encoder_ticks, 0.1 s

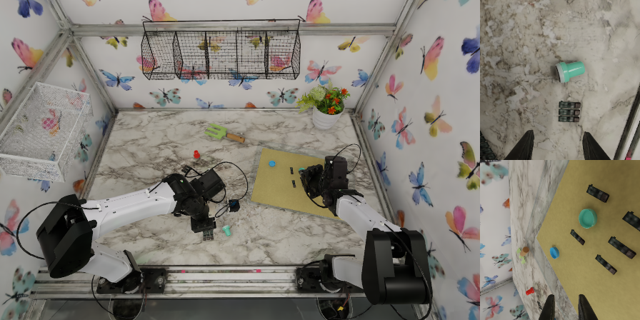R joints 1 71 30 -1 -16 73, 327 -253 101, 71 28 -64, -58 -29 -76, 21. L joints -52 86 57 -50 6 27, 161 70 88, 5 -20 -98, -99 -16 -1, 46. Camera -142 -29 878, 57 0 -82, 0 -100 0
2059,2859,2386,2037,1870,2874,21,1451,3024,2694,1477,2111,2357,46

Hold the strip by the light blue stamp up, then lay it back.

2154,2864,2466,1986,1933,2698,22,1646,3029,2728,1404,2118,2458,52
